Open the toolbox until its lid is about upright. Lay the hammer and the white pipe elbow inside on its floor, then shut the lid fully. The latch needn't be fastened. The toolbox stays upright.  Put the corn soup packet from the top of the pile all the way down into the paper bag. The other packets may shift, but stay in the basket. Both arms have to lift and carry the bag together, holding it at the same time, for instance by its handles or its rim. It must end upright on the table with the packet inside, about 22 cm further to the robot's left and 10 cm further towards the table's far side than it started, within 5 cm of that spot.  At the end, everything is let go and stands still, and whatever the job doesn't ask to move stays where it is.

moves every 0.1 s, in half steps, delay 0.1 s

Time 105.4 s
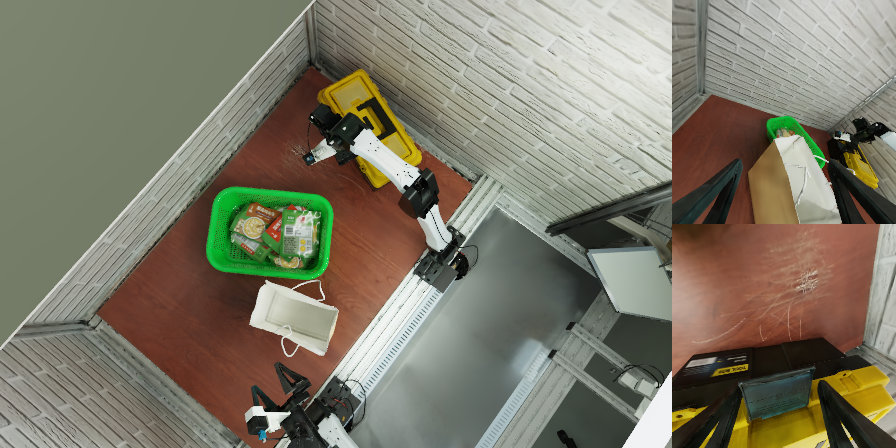C580 R497824369492597523448476582074 L455763209440520577563452561088

R501508503501502498490
R500500500500502500490
R501498498500500500490
R501498498500500500490
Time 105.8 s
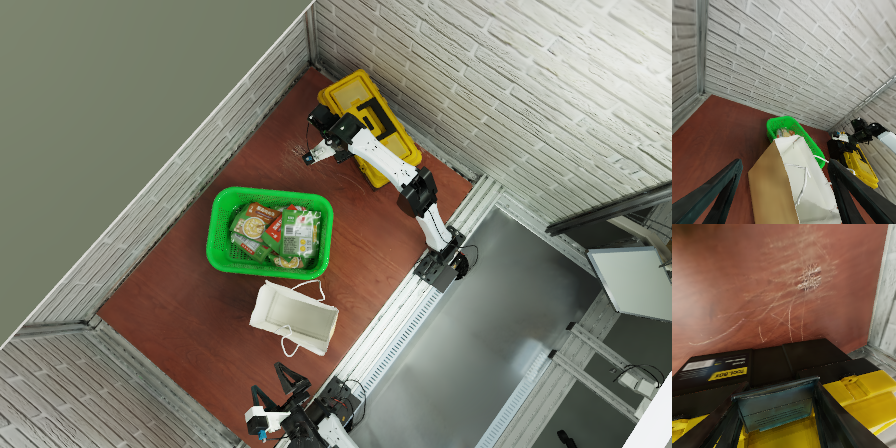C580 R497826369494597523449477583061 L455763209440520577563452561088

R501498498500500500490
R501498498500500500495
R501498496498500499495
R508498494500500500495
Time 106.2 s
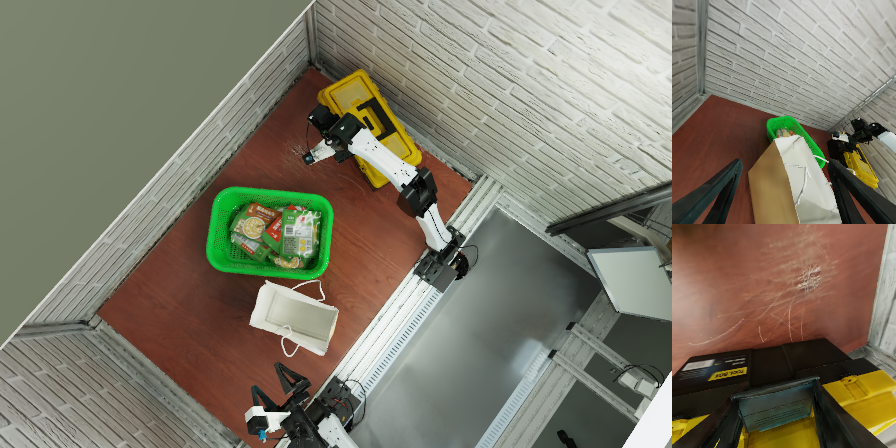C580 R497826369494597523449477583060 L455763209440520577563452561088

R515498492500500500505
R523498489
R529496489500504500500
R530496487
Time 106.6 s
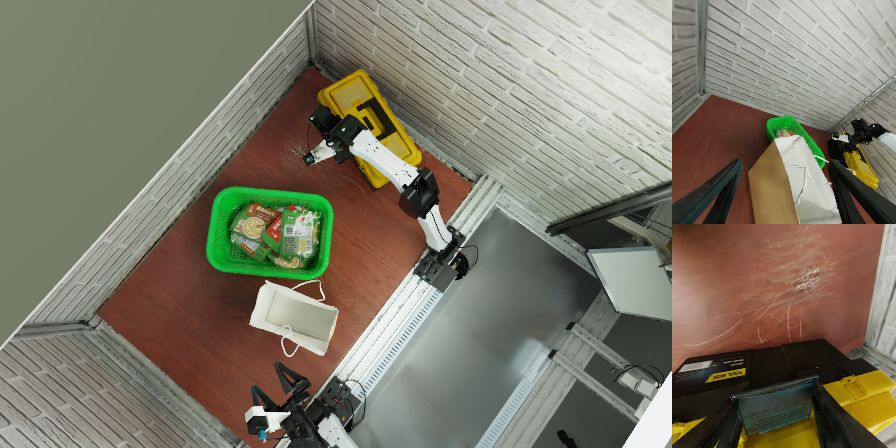C580 R497827369492597525448475582060 L455763209440520577563452561088

R535494484495506496500
R540494482493508496500
R545494479493508496500
R544494481494508494500
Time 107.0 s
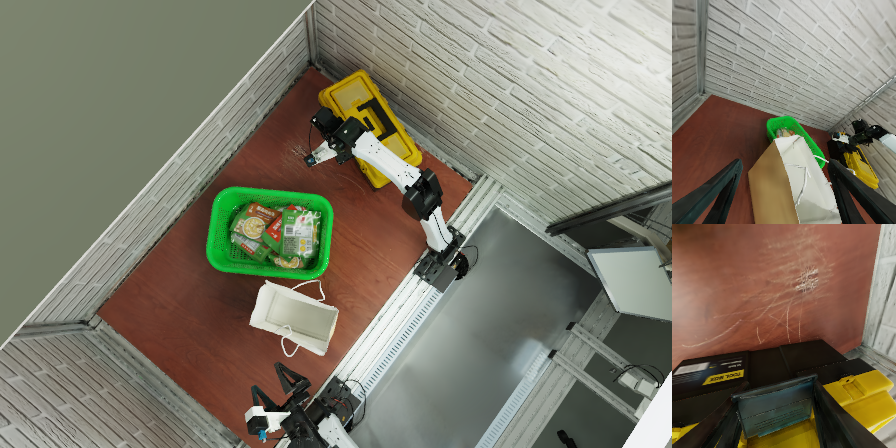C580 R497827369490596526448473581060 L455763209440520577563452561088

R547494480494508494500
R547494480492510493500
R547494478492510493500
R544494481492510493500
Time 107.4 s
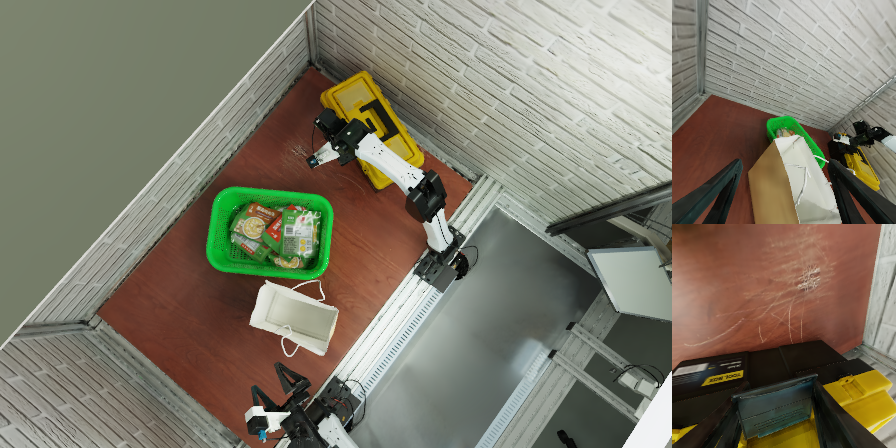C580 R499827368489596526449472581060 L455763209440520577563452561088

R542494482492508493500
R539494483492508493529
R537494483492508493529
R532490485494506494518
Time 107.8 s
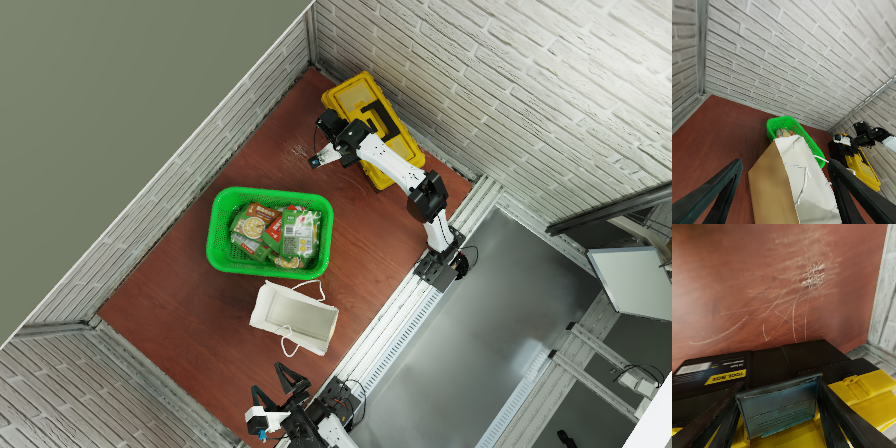C580 R502828367492597524450475583078 L455763209440520577563452561088

R515482492
R506480494
R506482494
R506484496
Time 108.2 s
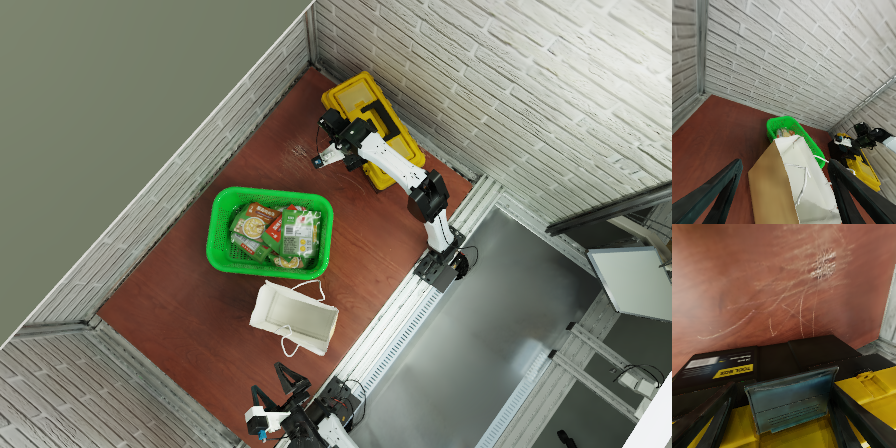C580 R504828367494597523451477584088 L455763209440520577563452561088

R503492497
hold
hold
hold
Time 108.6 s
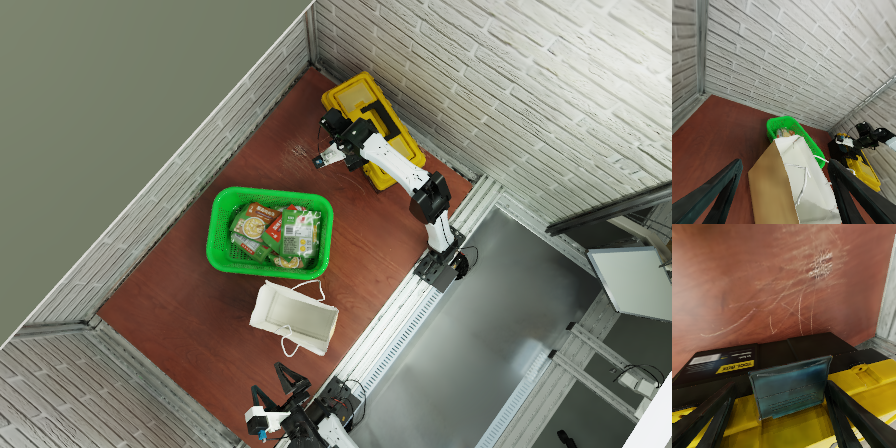C580 R504826366493597524451476584088 L455763209440520577563452561088

R500502500500500500492
R500502500500500500492
R501502498499500497484
R503504497499500497484
R504504495497500497484
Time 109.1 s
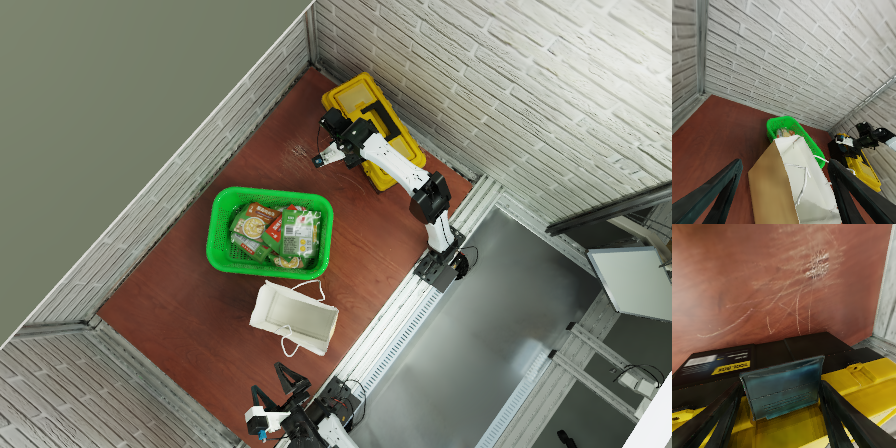C580 R504825367493597525452475584068 L455763209440520577563452561088

R504506493497500497484
R505508491497500497484
R505508491497500497484
R504508493497500497492
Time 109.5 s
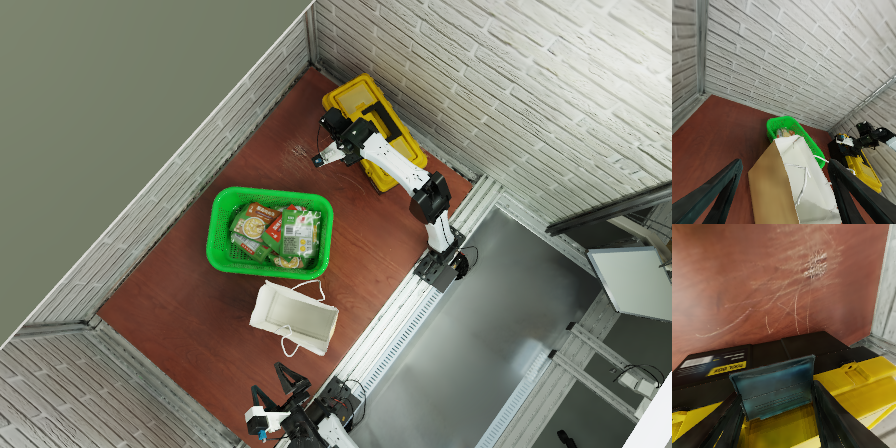C580 R504825367493596525452474584061 L455763209440520577563452561088

R506508494497500497492
R513508494497502497492
R518508491
R522510490497504497490
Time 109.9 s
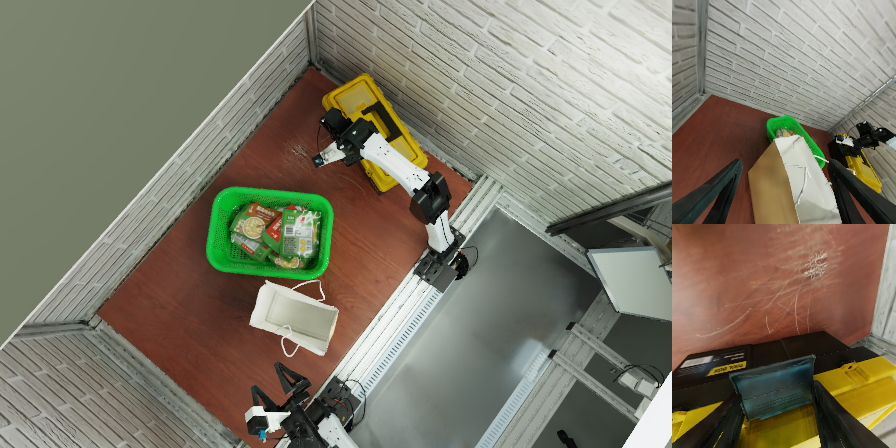C580 R504825367493596525451474584061 L455763209440520577563452561088

R525510494496504499490
R522510497496506499490
R523510499496508499490
R525512500496508499490
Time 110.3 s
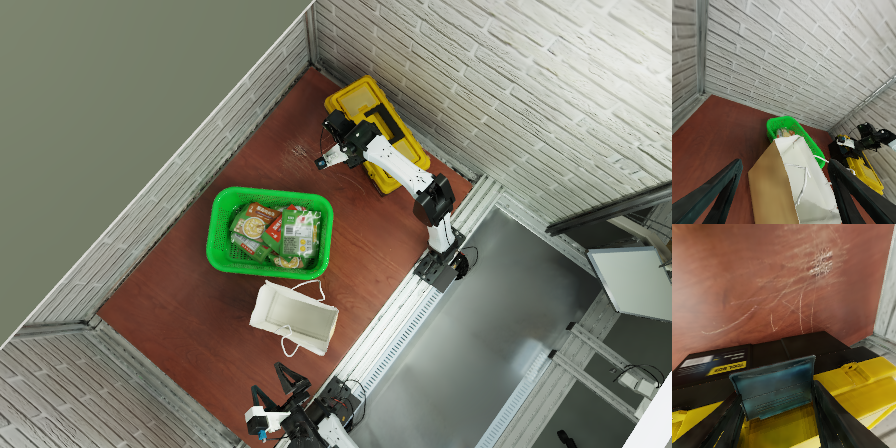C580 R506825365493597525451475583061 L455763209440520577563452561088

R525512502497508497490
R522512503497508497490
R517512506497508497490
R517512506497508497490
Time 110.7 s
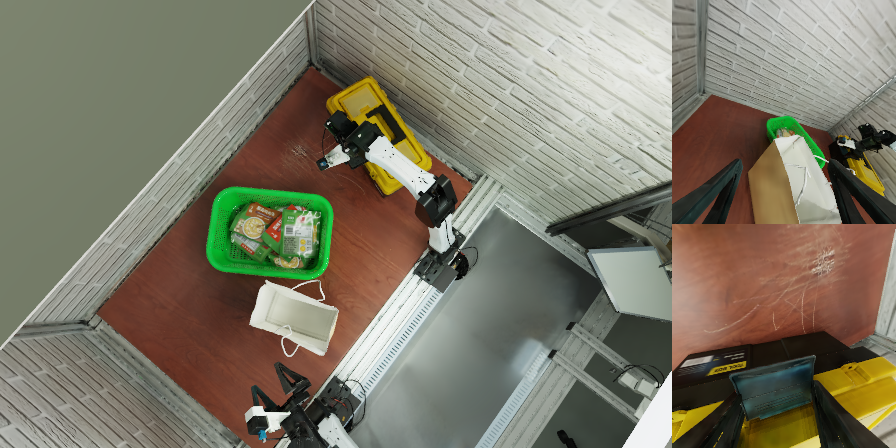C580 R507825365492597525451475584061 L455763209440520577563452561088

R517512506497508497490
R517512506497508497490
R517512506497508497490
R515512505497508497490
R513512504497506497490
R511512504497506495490
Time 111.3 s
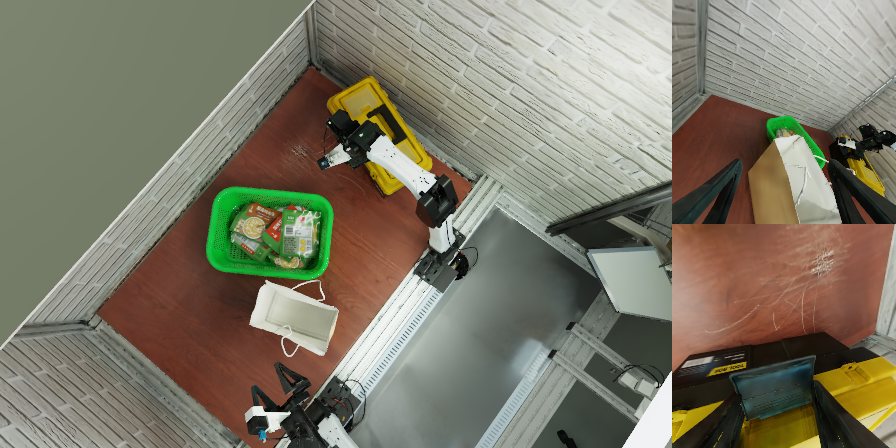C580 R508825365491597524452475584061 L455763209440520577563452561088

R509512503499506496490
R508512503499504496490
R508512503499504496490
R508512503497504495490
R508512503499504496490
R508512503499504496490
R508512503499504496490
R506512502497504495490
R506512502497504495490
R506512502499504496490
R506512502499504496490
R506512502497504495528
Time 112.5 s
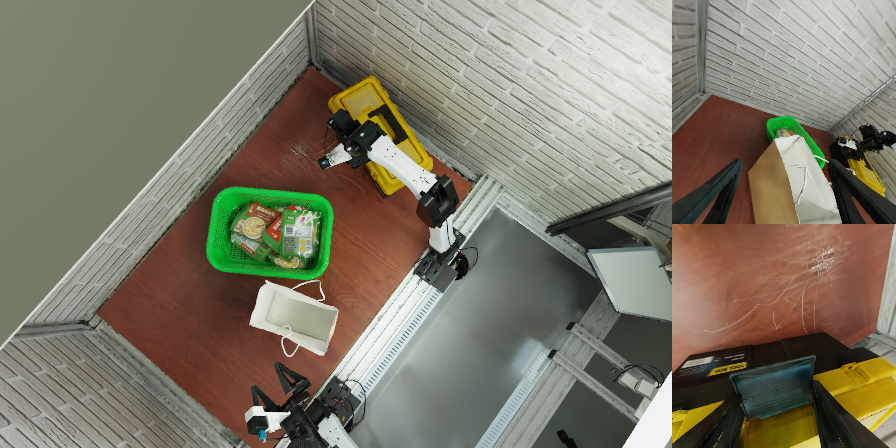C580 R508825365491597524453475584061 L455763209440520577563452561088

R506512502499504496528
R501508504501500496518
R483496513508496503500
R481494513507494504500
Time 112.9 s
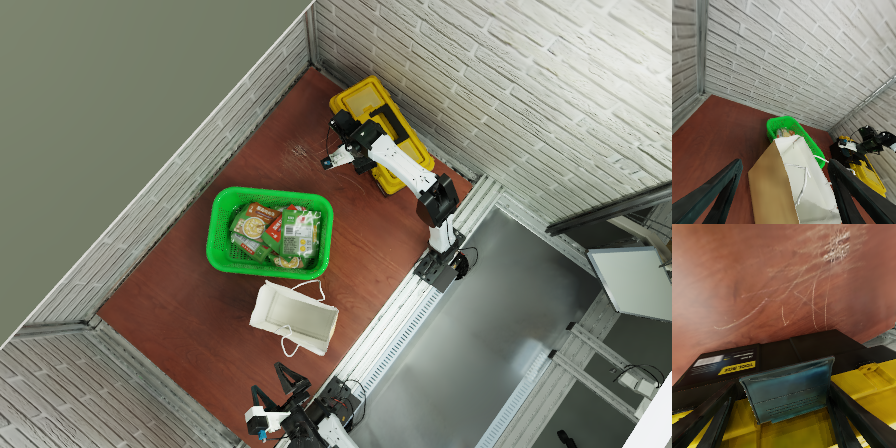C580 R511827363496598520456480587087 L455763209440520577563452561088

R481494513508494503500
R485474508507496504500
R486450504507496504500
R487430496508496507500
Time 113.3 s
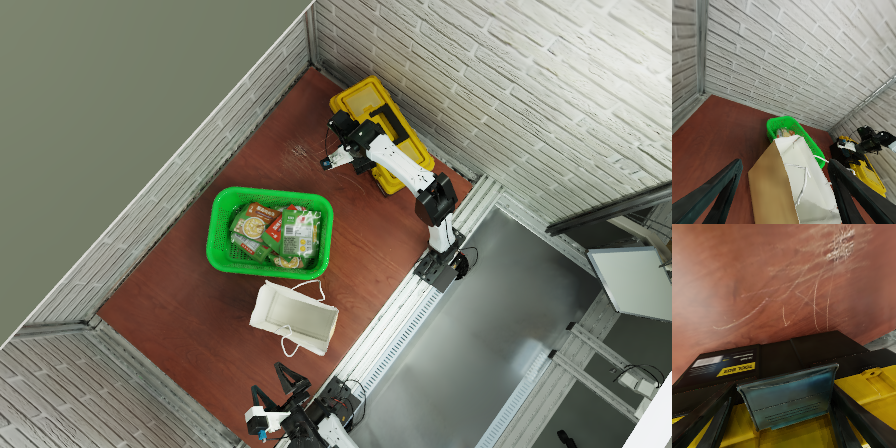C580 R511827364498598520455481587087 L455763209440520577563452561088

R485420489508496509500
R466436462503500511500
R450448439498506512500
R435466417496510511500
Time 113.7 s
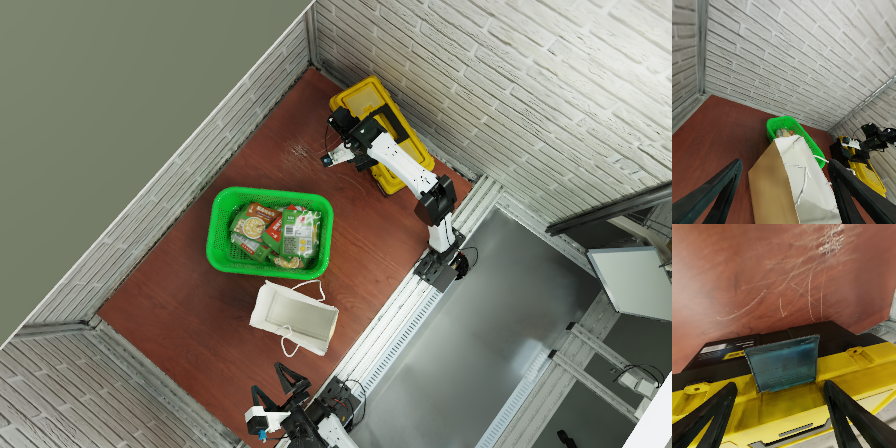C580 R512820363501597522456480588087 L455763209440520577563452561088

R426476410496514513500
R437486424496514513500
R440492427496518513495
R440492427496520513495
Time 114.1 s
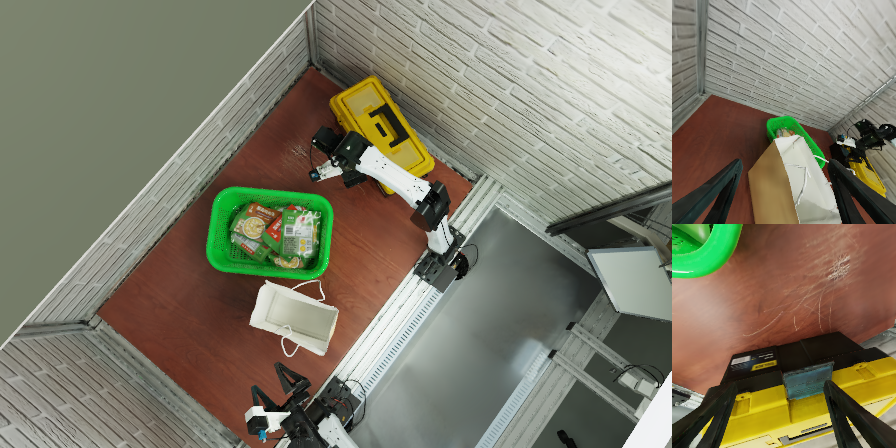C580 R504819349503598519462483591086 L455763209440520577563452561088

R433492421495520515500
R431494416495520515495
R431498414493520515495
R433500415493522515500
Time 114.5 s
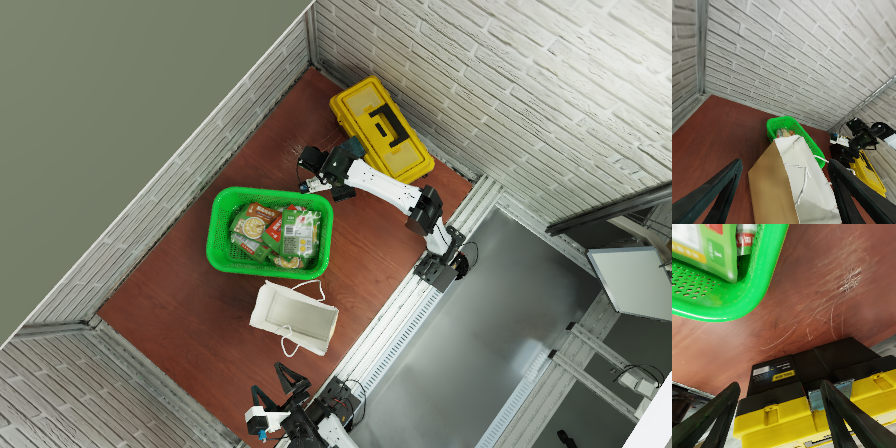C580 R497821337506598517470485594079 L455763209440520577563452561088

R433508417491524514494
R432514419489526513495
R438514427489524515500
R438524433489526513495
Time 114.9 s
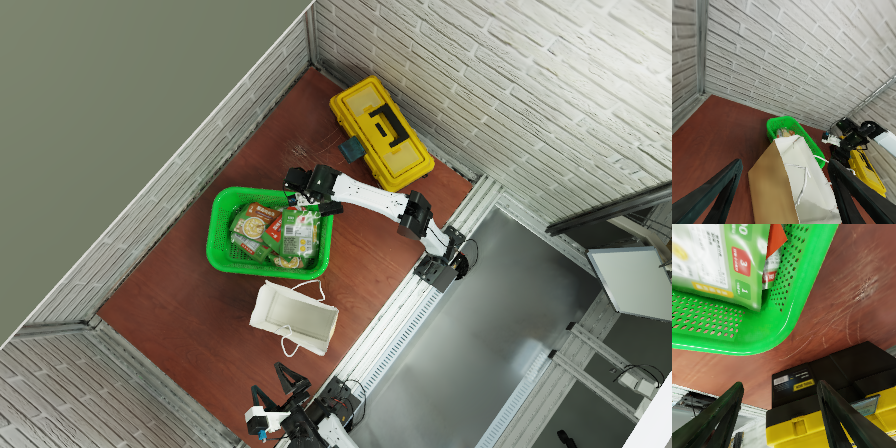C580 R491825328509598516480486597074 L455763209440520577563452561088

R442526441487526515495
R445520450487520515500
R449518456487518515500
R450514460488516517500
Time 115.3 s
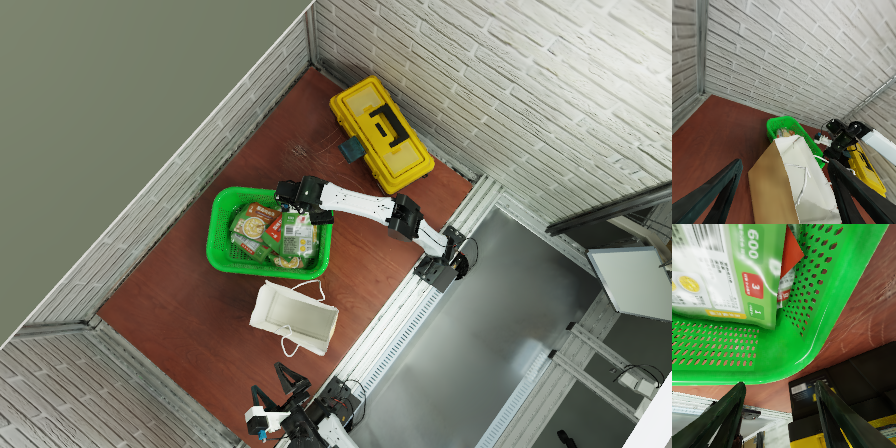C580 R487832322514598512492489599069 L455763209440520577563452561088

R449510462490514518500
R452504465490508518500
R456504469492504518500
R458502474492502518500
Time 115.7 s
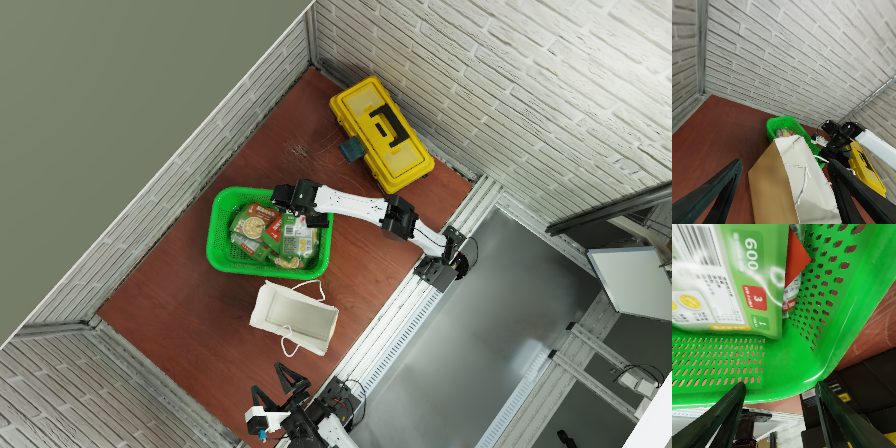C580 R486836320516598510500490599069 L455763209440520577563452561088

R459508472492500518500
R459514472491500516500
R459518470491498516500
R461524470489498515500
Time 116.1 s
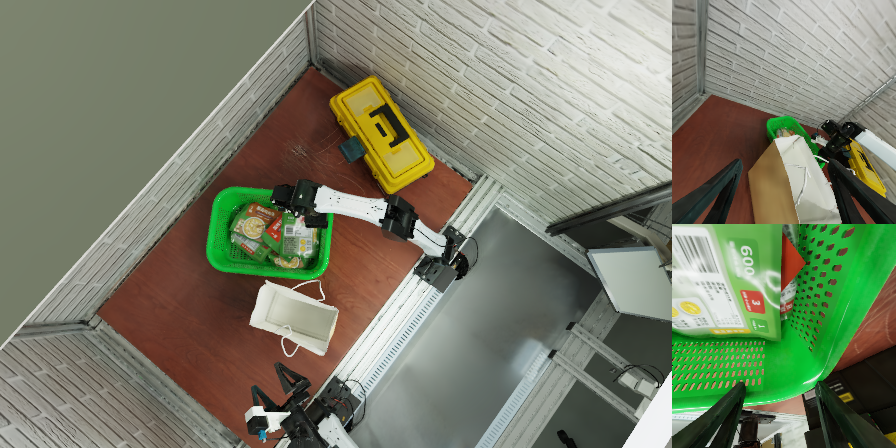C580 R485836320515598510503489599069 L455763209440520577563452561088

R462524468489496513500
R464524469487496513500
R464522469487494513500
R464522469487494515500
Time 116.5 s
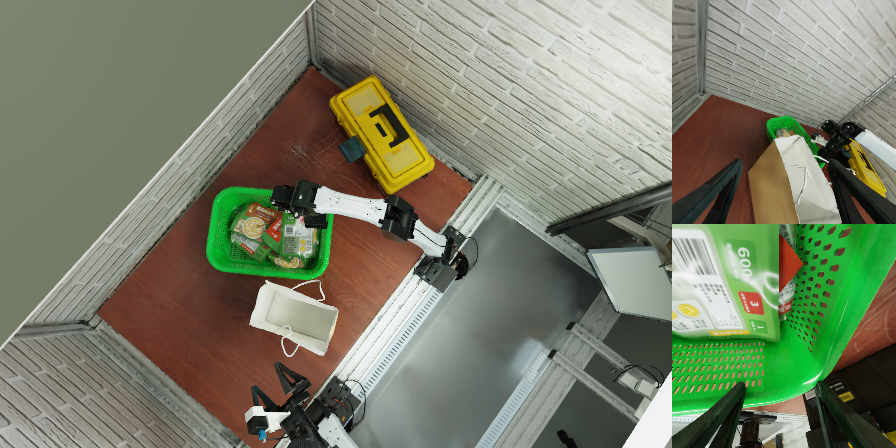C580 R485836320515598511504488599069 L455763209440520577563452561088

R464522469487494513500
R464522469487494513500
R464522469487494515500
R464522469485494514500
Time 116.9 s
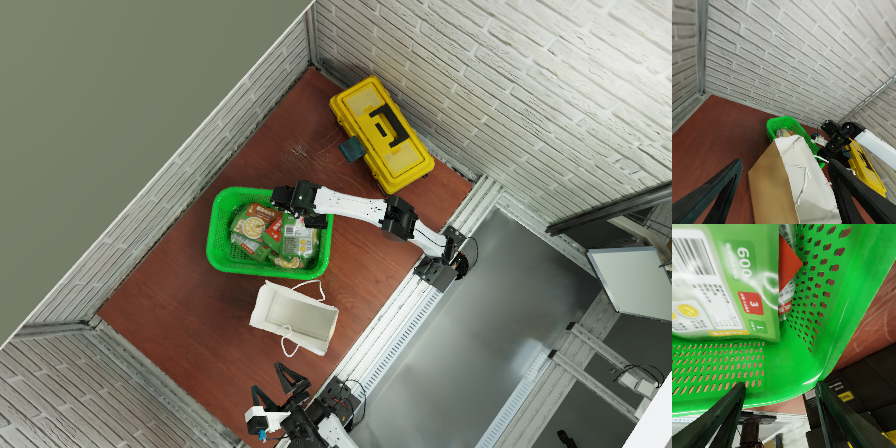C580 R485836320515598512504487599069 L455763209440520577563452561088

R464522469485494514500
R464522469485494514500
R464522469485494514500
R464522469485494514500
R464522469485494514500
R464522469485494514500
R500500500500500500500
hold
R496502499
R490502491
R487502487496498505500
R487502487496498505500
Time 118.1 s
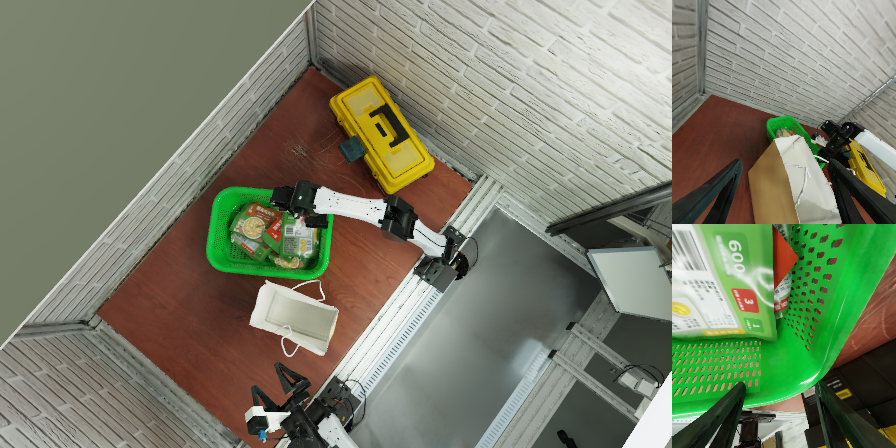C580 R486836321517598513504486599069 L455763209440520577563452561088

R487490487494498506500
R489478490493498508500
R482474486491498510500
R471470478489496513500
R461476470487494515500
R461484466485494514500
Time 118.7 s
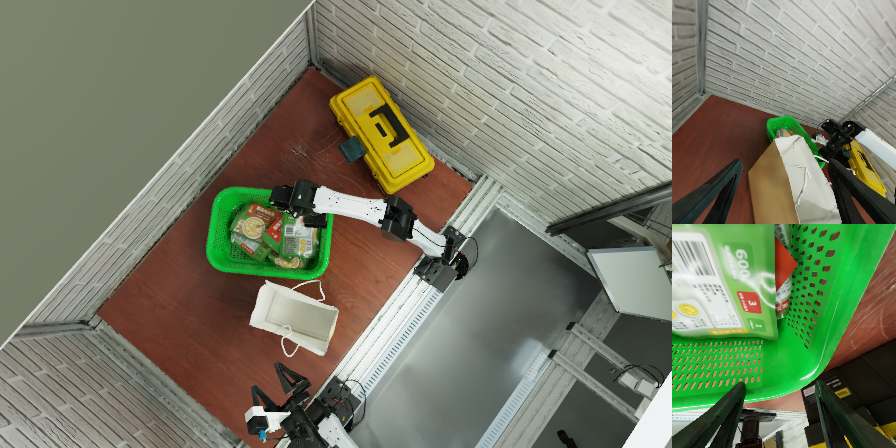C580 R484834320515598512505487599069 L455763209440520577563452561088

R468490470487494513500
R470496469487494513500
R473498468489494513500
R468500468489494513500
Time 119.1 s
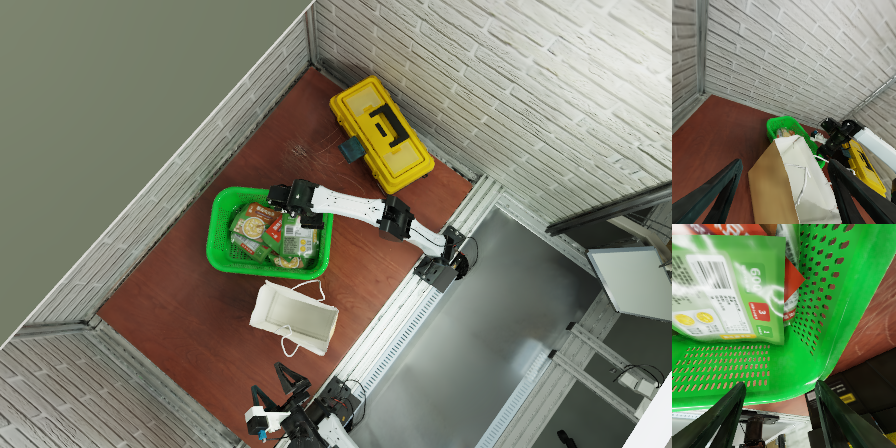C580 R482835318513599508505492600069 L455763209440520577563452561088

R471500472491494514500
R473504474492494512500
R476508477492494512500
R474508477494494513500
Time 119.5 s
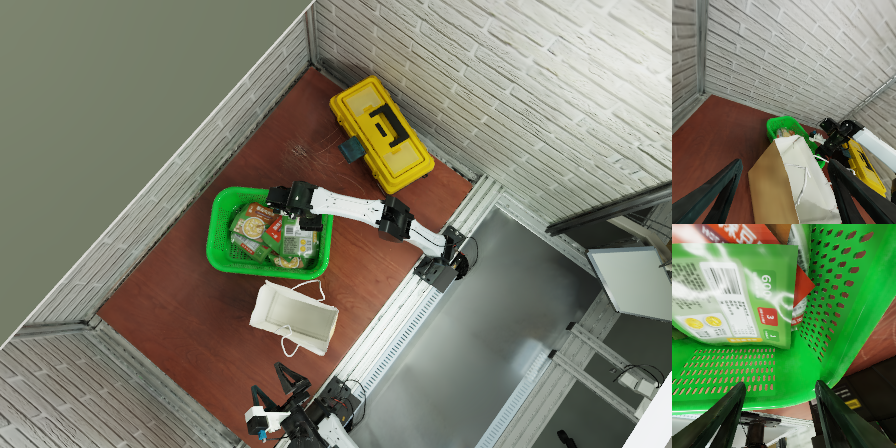C580 R481836317512599506505494600069 L455763209440520577563452561088

R476508477494494513500
R473500479494494513500
R475492481494494513500
R476488484496494513500
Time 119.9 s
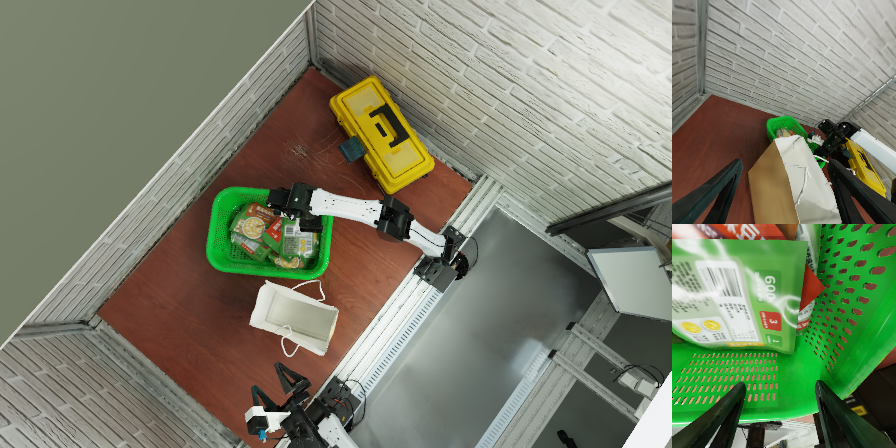C580 R481839316513599505505495600069 L455763209440520577563452561088

R476488484496494513500
R476488484496494513500
R478488482496494511500
R482488486497494509500
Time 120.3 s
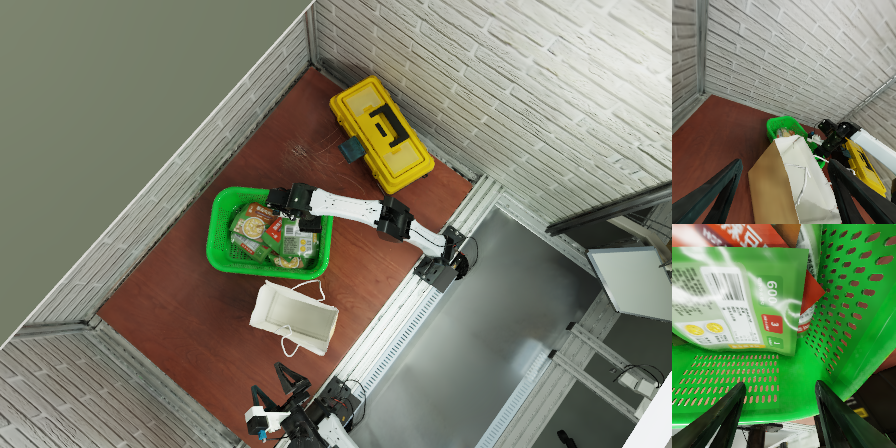C580 R479839315510599504504496600069 L455763209440520577563452561088

R487488489497496508500
R491488497498498506500
R496488501
R497488503
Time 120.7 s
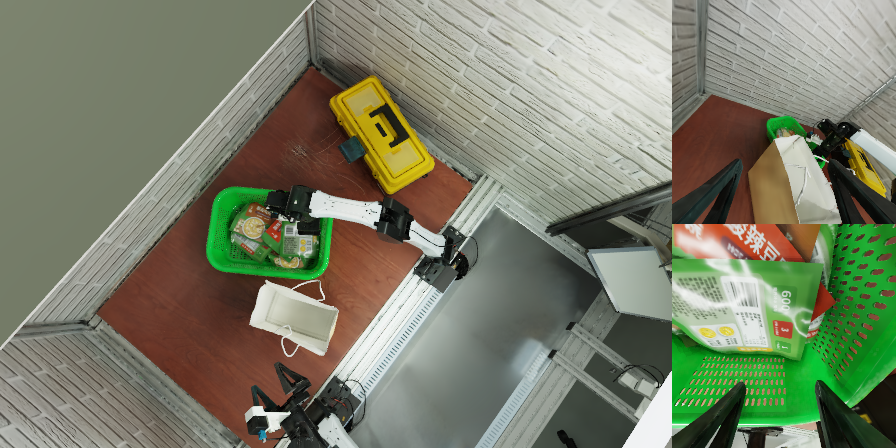C580 R478839314509600502503497600069 L455763209440520577563452561088

R499490504
R499490504
R499492504
R501494503
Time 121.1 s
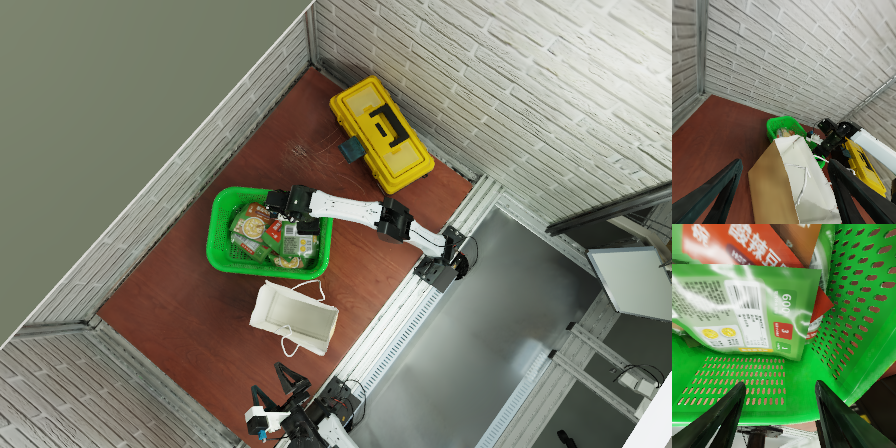C580 R478838314508600503502497600069 L455763209440520577563452561088

R503496503
R503496503
R504496501
R502496501
R502496501
R504496501
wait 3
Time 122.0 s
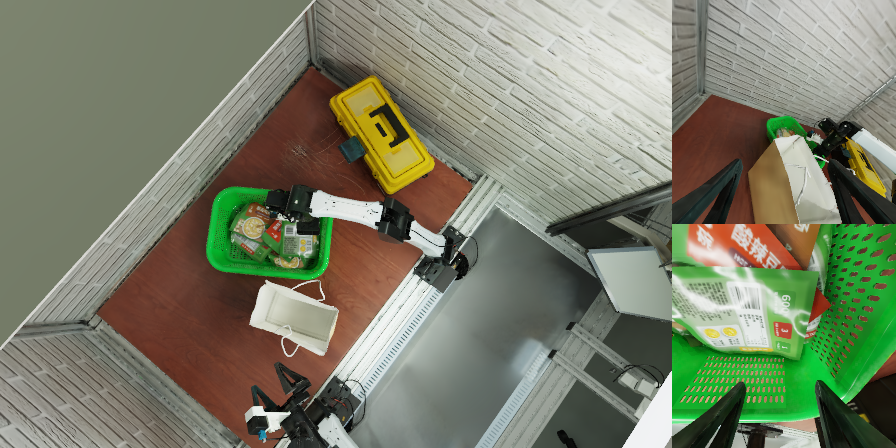C580 R478837314507600503502497600069 L455763209440520577563452561088

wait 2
R500504500
R505526504498500493500
R508550507494500487500
R508564507494500487500
R507580504494500487500
R506592500506500487500
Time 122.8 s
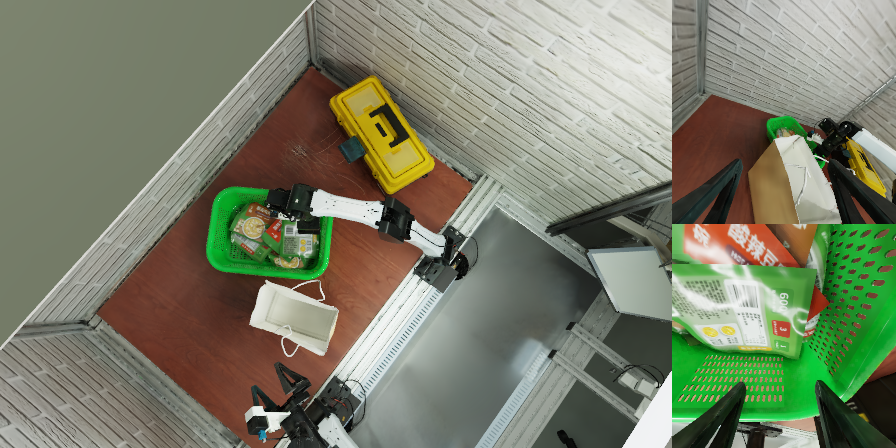C580 R479839314508600502503498600069 L455763209440520577563452561088

R501594496518498489500
R497582497519500494500
R489566494514500496500
R487548489500500500500
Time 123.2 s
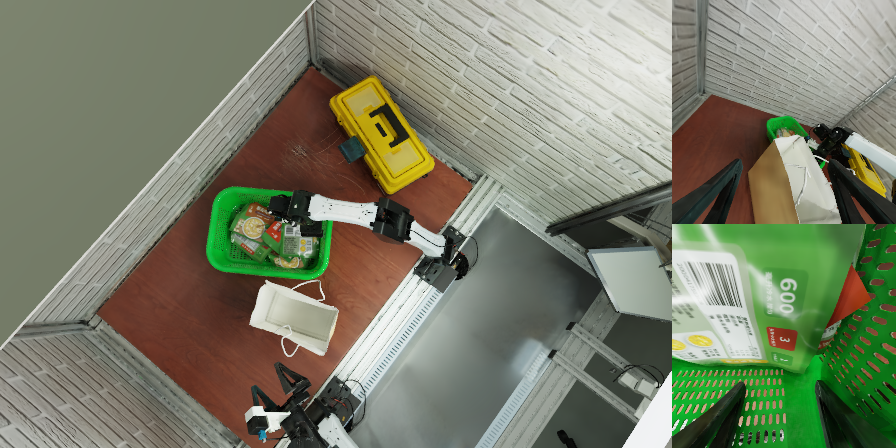C580 R480848314512599507502493600069 L455763209440520577563452561088

R492538487490502499500
R499540479480502496500
R502540473475502494500
R502540469470500494500
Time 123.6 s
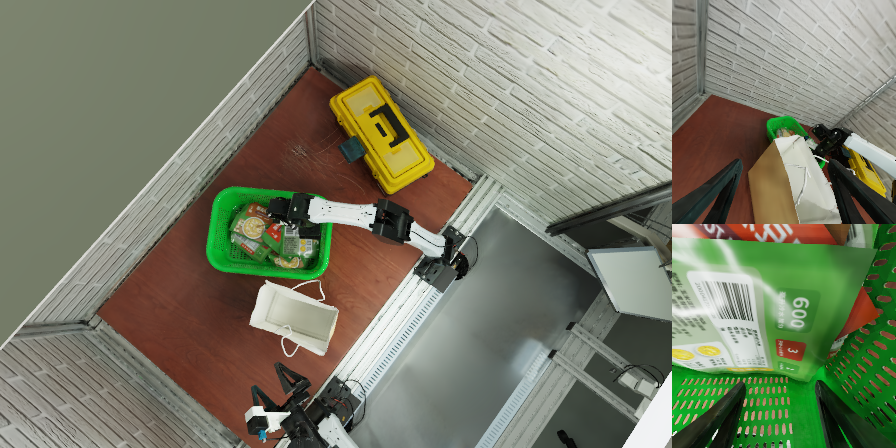C580 R478849312510599505502495600069 L455763209440520577563452561088

R504542470468500494500
R505538472465498493500
R506534470463498492500
R504532474471498492500
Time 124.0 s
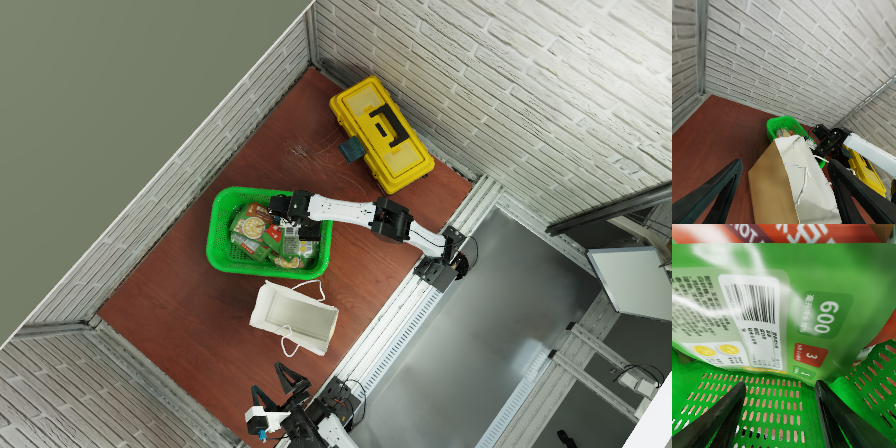C580 R478850309509599492502508600069 L455763209440520577563452561088

R502526473468498494500
R503522472465498493500
R504524476468498494500
R506530481477498492500
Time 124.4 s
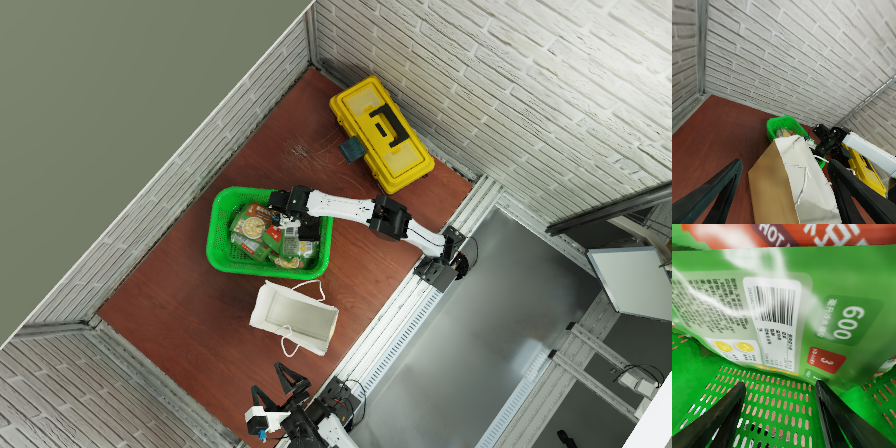C580 R478849306508598479502521598069 L455763209440520577563452561088

R508534482484498491500
R508536484489498490500
R508536488490498491500
R508534490490498491500
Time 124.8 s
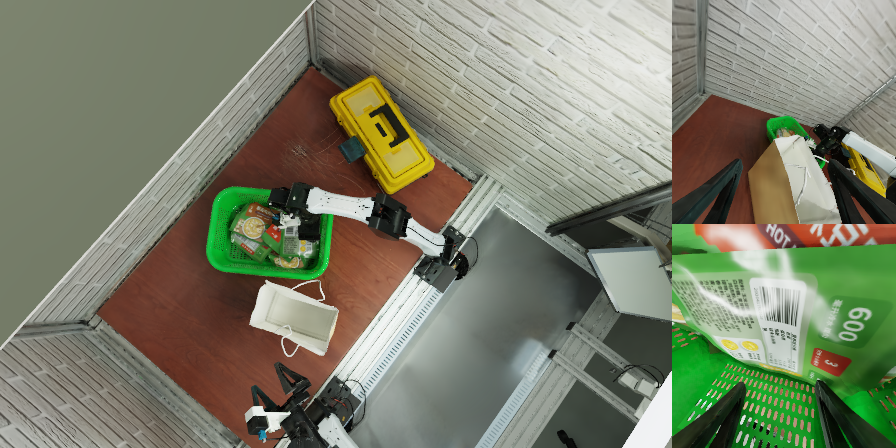C580 R478849306508596475502525597069 L455763209440520577563452561088

R508534490490498491500
R508534490490498491500
R507530492494500492500
R504518495
